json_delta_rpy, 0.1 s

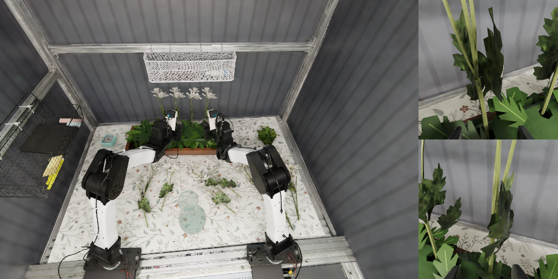R 558 -61 164, 90 40 -19, 40 -92 -4, 40. L 557 86 154, 90 -33 -29, -35 -94 0, 42. Camera -123 -39 880, 63 -3 -78, -3 -100 2

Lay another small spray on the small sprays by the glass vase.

{"right": {"position": {"x": 2.8, "y": 1.2, "z": 0.2}, "rotation": {"roll": 0.0, "pitch": -0.3, "yaw": -0.1}}, "left": {"position": {"x": 2.7, "y": -1.2, "z": -0.2}}}
